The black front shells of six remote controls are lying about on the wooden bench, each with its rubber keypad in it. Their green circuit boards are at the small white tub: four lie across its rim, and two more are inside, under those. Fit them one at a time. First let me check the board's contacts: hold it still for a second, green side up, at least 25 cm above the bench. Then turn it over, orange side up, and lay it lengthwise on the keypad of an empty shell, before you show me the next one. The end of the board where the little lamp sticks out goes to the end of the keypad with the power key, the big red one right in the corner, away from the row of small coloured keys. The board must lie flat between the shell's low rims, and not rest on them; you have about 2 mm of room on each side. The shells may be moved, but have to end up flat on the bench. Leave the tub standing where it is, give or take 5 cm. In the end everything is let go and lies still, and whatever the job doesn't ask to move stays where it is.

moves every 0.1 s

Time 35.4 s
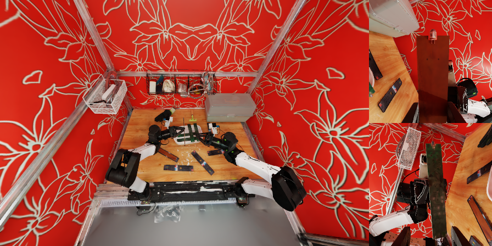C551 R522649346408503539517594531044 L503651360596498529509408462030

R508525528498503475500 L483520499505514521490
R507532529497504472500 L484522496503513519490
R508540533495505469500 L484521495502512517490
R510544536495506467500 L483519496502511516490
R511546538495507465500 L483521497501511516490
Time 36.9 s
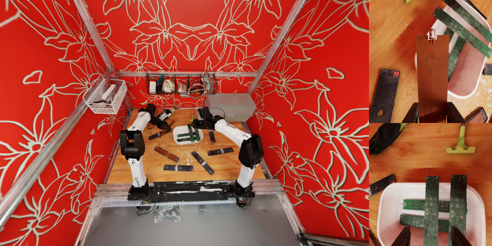C551 R524676387466580550594530517044 L472682385560579514558469424030

R519550525496507466500 L448555510506518544490
R518543516496505473500 L453557510505516540490
R517535509496504479500 L458558512505514536490
R516524502497502485500 L472548507502510524490
R513515501498501490500 L484540499499508515490
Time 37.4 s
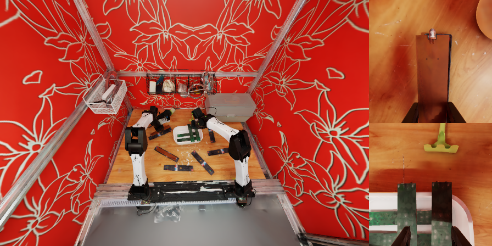C551 R526686392486586549599509512044 L456702393523596518553503415030

R510512501498501492500 L493525493497505507490
R509512500498501493500 L498513490496504503490
R508512500498501493500 L501506488495503501490
R508512500497501493500 L503505486494502500490
R506511500497500494500 L503506485493502500490
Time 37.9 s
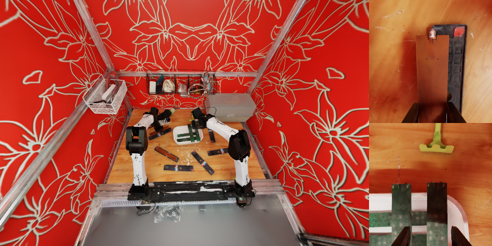C551 R527687393490587549599505512044 L454706394518596521551509414030

R505509499498500496500 L504506484493502499490
R503506498 L504506484493502499490
R502502499 L503505485493501499490
R501501499 L502503490495501499490
L502501494497500499490
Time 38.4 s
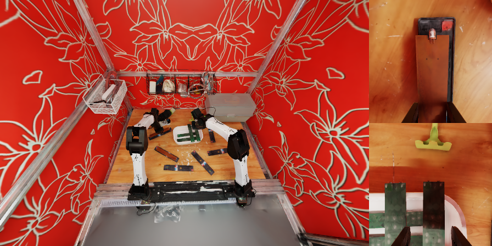C551 R528689393492587548599503512044 L454707391518597515549505413030

R501502499 L502501498
hold
L502500501
L501500502
L501499502
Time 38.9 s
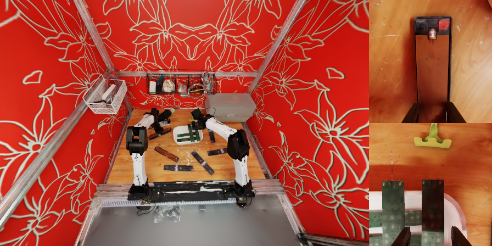C551 R528690392493588547599502512044 L455707390519597514549503413030

R499498501 L501499502
R499498501 L500499502
R499498501 L500498502
R499498501 L500498502
R499498501 L500499502
R499498501 L500499502
L500499502
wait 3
R502500500499501500500 L501497503
R505503500 L501496504502500500490
R505508500498501499500 L503498503501499500490
R504514499497501498500 L503501501
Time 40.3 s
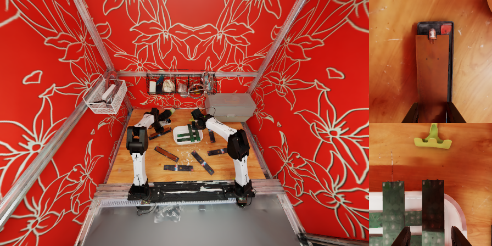C551 R528690392492588547599502512044 L455707391519597515549504413030

R503519498496500498500 L502503500
R504524498495500497500 L501505500499499500490
R503525498495500497500 L499507498498499500490
R503524498495500497500 L499509496
R503519498496500498500 L499506497
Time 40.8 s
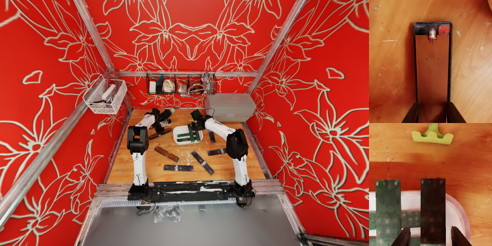C551 R528693392494589545599501512044 L456708391519597514549503413030

R503515498496500498500 L499503497
R503513498497500499500 L499504497
R503513498497500499500 L499504497
R503512498497500499500 L499504497
R503512498497500498500 L499504496
R503511498497501498500 L499503496
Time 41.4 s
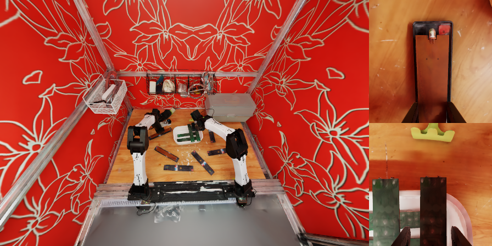C551 R528695392494589544599501512044 L456709391519597513550502413030

R503509499 L499501498
R503504499 L499498500
R502500499 L499497501
R501497499 L499497501
R500497500 L499497500
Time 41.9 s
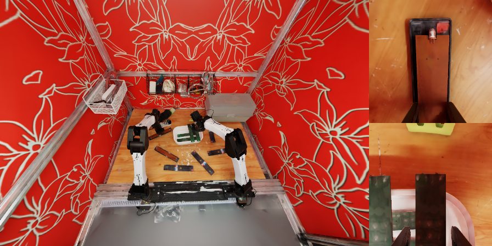C551 R529697391495591542599500511044 L456710390519597513550502413030

R500497500 L499498500
R499497501 L500498500
R499497501 L500498500
R499497501 L500497500
R499496501 L499497500
R499496501 L500498500
R499497501 L500497501
R499497502 L500497501
R499497502 L500497501
R500497502 L500497501
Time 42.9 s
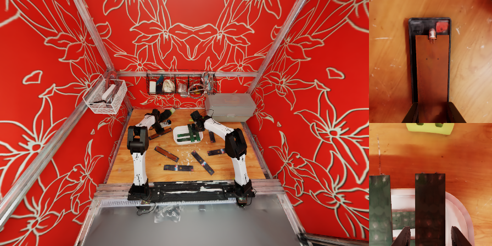C551 R529697391496591542599500511044 L456710390519597513550502413030

R500498501 L500497501
L500497501
L500497501
L498498501
L496500502
L497500502
L498500502
L498500502
L498500501
L498500502
L498500502
L498500502
L498500501
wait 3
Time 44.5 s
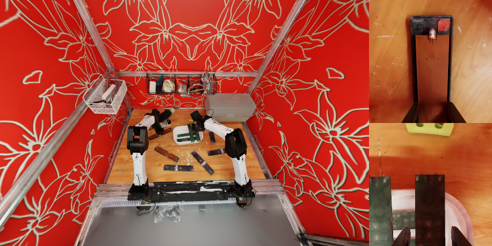C551 R529697392496590543599500511044 L455710390519597513550502413030

hold
hold
R500499500500500501475 L501500501500500500514
R500500500500500501475 L501500501500500500512
R500500500500499501486 L501500501500500500510
R500500500500499501491
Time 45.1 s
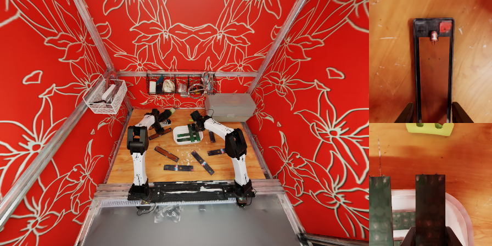C551 R529697392496590543599500511030 L455709391519597514550502413041

R499500500500499501491 L501502499
R500500500500500501491 L501502499
R500500499 L500502499
L500502499
L501502499
L500502499
L500502499
